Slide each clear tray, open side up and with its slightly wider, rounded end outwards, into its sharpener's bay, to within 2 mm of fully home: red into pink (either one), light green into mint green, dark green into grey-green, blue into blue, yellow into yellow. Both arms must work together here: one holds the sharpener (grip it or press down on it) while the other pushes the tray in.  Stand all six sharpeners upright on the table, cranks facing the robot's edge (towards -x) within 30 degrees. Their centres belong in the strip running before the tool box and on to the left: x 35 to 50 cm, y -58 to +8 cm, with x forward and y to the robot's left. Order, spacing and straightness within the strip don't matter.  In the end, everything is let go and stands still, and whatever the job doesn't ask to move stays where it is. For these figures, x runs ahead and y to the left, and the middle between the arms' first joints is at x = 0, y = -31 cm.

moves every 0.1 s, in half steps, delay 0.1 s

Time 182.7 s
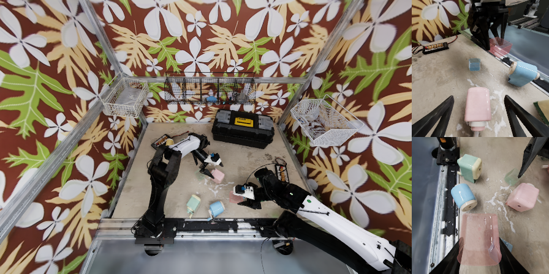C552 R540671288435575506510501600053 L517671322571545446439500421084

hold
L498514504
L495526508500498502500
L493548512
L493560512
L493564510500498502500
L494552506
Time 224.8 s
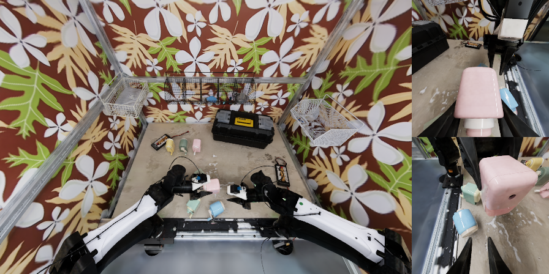C552 R526668288419558508510499600026 L506660300590540515517500401054

L501512594505454484490
L497508596509454485490
L495508598509454487490
L495514598509456489490
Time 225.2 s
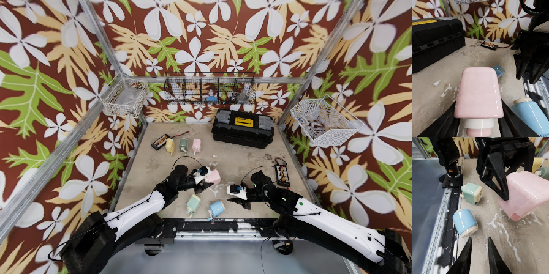C552 R526668288419558508510499600026 L507665312587537533536498407054

L493514600509454491490
L493508604509454491490
L493500604511454491490
L494492610513454491490
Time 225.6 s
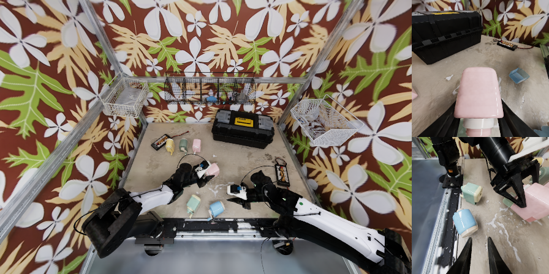C552 R526668288419558508510499600026 L508673325579539548553498415054

L492492610513452489490
L491496606513454491490
L489502603511452491490
L487504603511452493490
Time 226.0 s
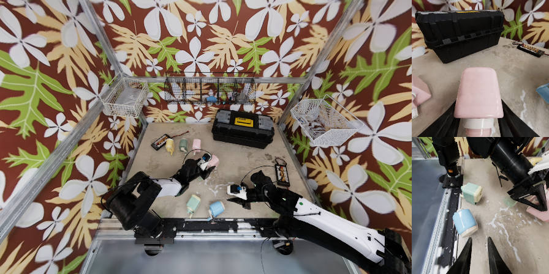C552 R526668288419558508510499600026 L509676340568537563568500427054

L487502601509454493490
L485506601509452493490
L485508597509450493490
L484510585506454494490
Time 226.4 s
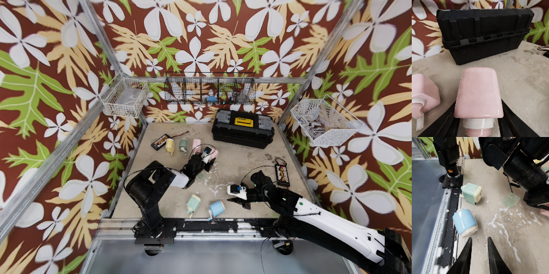C552 R526668288419558508510499600026 L509679355555535576581501441054

L478512583506448494490
L481512575506448494490
L484510557504456496490
L481512545502452496490
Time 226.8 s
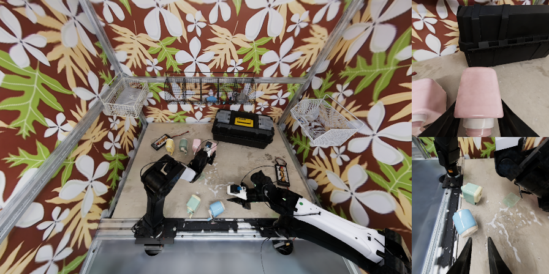C552 R526668288419558508510499600026 L509682368538533586591502459054

L477512538502448498490
L478514529500456498490
L475520516496464502490
L469522510490468503490
